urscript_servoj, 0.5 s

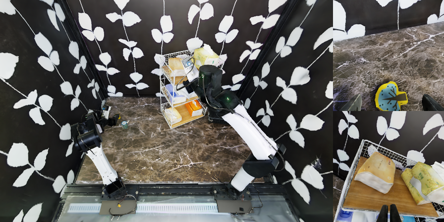R joints 44 98 122 -34 29 -23, 404 -47 501, 96 21 -15, 26 -85 45, 5. L joints 29 125 66 27 45 24, 499 453 56, 87 -32 -38, -34 -94 1, 74. Camera -128 66 870, 64 -1 -77, 0 -100 1
servoj([0.7702, 1.7091, 2.1275, -0.5858, 0.5121, -0.4015]) # right
rq_move(241) # right
servoj([0.5104, 2.1867, 1.1457, 0.4658, 0.7877, 0.4239]) # left
rq_move(57) # left

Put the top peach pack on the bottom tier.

servoj([0.7590, 1.7102, 2.1269, -0.5848, 0.4881, -1.5284]) # right
rq_move(243) # right
servoj([0.5104, 2.1876, 1.1455, 0.4658, 0.7877, 0.4239]) # left
rq_move(54) # left
